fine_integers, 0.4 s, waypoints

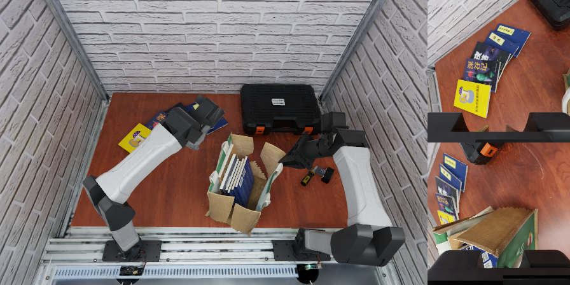R 244 -220 232, 34 45 -83, -47 -68 -56, 12. L 306 107 276, 63 8 -77, -38 -83 -41, 26. Camera -118 25 928, 54 -1 -84, -1 -100 1
24382,-22013,23162,-24412,7775,-2552,1151,30636,10689,27614,-26203,7437,-9056,2568

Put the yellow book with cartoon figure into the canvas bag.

24385,-22003,23161,-24407,7795,-2545,0,37117,18439,15180,-19884,7388,-10851,3109
